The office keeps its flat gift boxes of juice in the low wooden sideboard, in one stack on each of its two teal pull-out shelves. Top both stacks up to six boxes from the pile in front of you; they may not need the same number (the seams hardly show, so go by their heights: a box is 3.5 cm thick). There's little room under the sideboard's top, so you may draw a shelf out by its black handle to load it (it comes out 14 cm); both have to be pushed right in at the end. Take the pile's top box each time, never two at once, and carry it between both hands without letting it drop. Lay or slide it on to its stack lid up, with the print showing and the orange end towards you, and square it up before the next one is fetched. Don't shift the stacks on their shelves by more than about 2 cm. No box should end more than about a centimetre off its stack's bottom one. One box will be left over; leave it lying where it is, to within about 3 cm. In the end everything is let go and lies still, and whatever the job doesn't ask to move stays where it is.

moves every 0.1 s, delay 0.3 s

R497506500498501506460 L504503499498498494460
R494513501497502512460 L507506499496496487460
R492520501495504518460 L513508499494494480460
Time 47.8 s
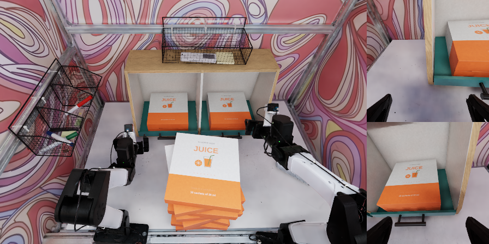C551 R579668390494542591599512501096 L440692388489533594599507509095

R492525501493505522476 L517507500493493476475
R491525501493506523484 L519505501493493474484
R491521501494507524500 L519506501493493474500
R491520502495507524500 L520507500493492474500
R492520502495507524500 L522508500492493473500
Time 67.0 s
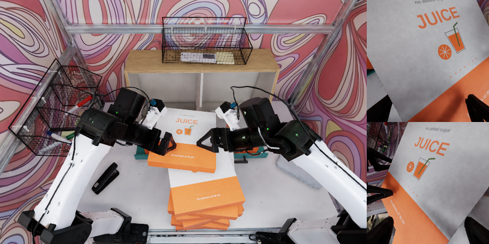C551 R516635343426562527567563539092 L480638346552579532579469447093

R462459527515488517500 L515475520509516483500
R463458524515488517500 L516474518508515483500
R461462527514488516500 L515477521508514484500
R460464527514488515500 L514477522508514483500
R461462522514488515500 L516476518508514483500
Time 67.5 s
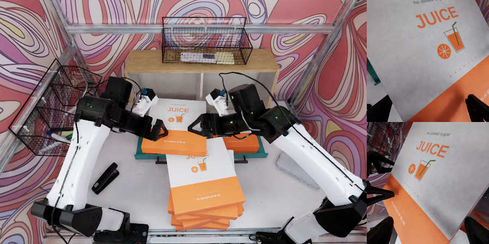C551 R509634357424558529565563543092 L474637359552578535580469449093

R460466523513488515500 L515476522509514483500
R460468523513488515500 L515477524509514483500
R460466521513488515500 L516475523509514483500
R461470520512487514500 L517477526510514484500
R463473519511487513500 L519478529511515485500
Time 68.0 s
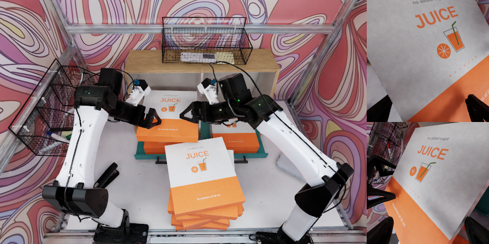C551 R503634369423556531564562545092 L467638370552577537581468451093

R464474515511486512500 L521478527512515485500
R468489509510484511500 L524491522512515486500
R470504503509483509500 L526504515512515488500
R472508498508483509500 L528507510511515489500
R472513499507483508500 L529510508511514489500
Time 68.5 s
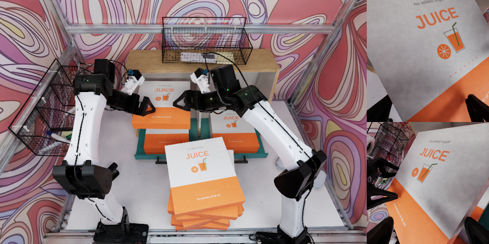C551 R497634383422553533562561549092 L462639384552575540582470451093

R472514499507482508500 L529508509511514490500
R472516499506482508500 L529512509510514491500
R472507496506483509500 L529501506511514491500
R472509496506483509500 L530506506510514491500
R472512497506483509500 L531512508509514491500
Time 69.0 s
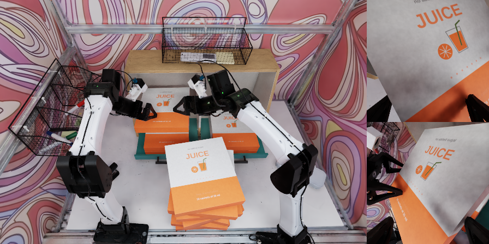C551 R497647386423557527562560551092 L462655388552577536581468451093

R472517498506483508500 L532520508508514491500
R472522500505484508500 L531525508507514492500
R473523501505485508500 L531528509506514492500
R473520500506485509500 L532525508506514492500
R474519499506486510500 L530526505506513492500
